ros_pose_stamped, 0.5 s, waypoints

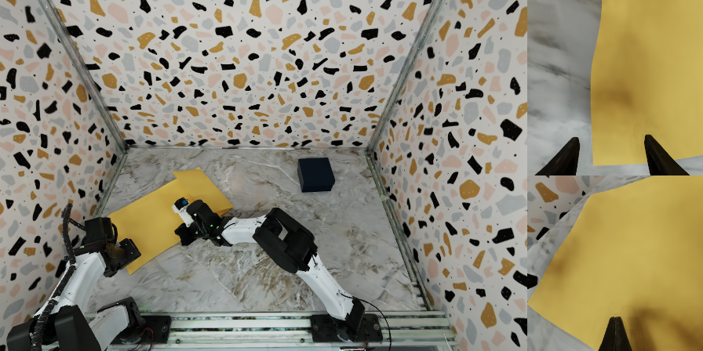R 300 234 32, 22 81 -55, 76 -49 -42, 0. L 199 378 40, 35 12 -93, 62 -77 13, 60. Camera -145 -44 875, 64 -3 -77, -1 -100 2
right_pose: {position: {x: 0.2997, y: 0.2342, z: 0.0323}, orientation: {x: -0.814, y: -0.332, z: -0.289, w: 0.378}}
right_gripper: {position: 0.0000}
left_pose: {position: {x: 0.1987, y: 0.3775, z: 0.0395}, orientation: {x: 0.922, y: 0.338, z: 0.189, w: 0.003}}
left_gripper: {position: 0.0599}

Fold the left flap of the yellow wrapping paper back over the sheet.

right_pose: {position: {x: 0.3003, y: 0.2345, z: 0.0325}, orientation: {x: -0.814, y: -0.332, z: -0.291, w: 0.378}}
left_pose: {position: {x: 0.1950, y: 0.3721, z: 0.0315}, orientation: {x: 0.924, y: 0.337, z: 0.180, w: 0.016}}
left_gripper: {position: 0.0604}
